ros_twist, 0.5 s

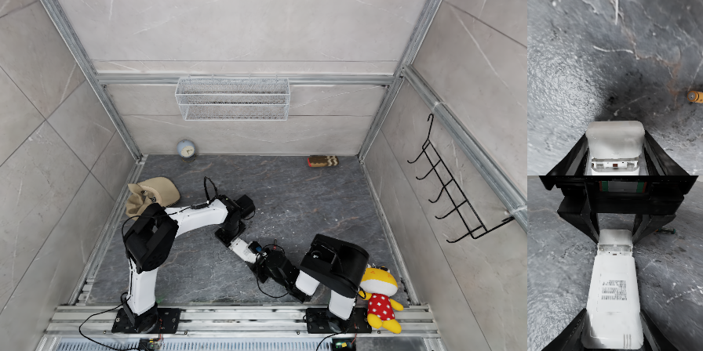R 202 -27 15, 56 66 -50, 77 -64 2, 53. L 278 62 22, 7 9 -99, 77 -64 -1, 53. Camera -127 -60 893, 64 -1 -77, 0 -100 1

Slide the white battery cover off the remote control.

right_twist: {linear: {x: 0.000, y: 0.000, z: 0.000}, angular: {x: 0.00, y: 0.00, z: 0.00}}
right_gripper: {position: 0.041}
left_twist: {linear: {x: 0.012, y: 0.012, z: 0.002}, angular: {x: -0.05, y: 0.02, z: 0.00}}
left_gripper: {position: 0.047}
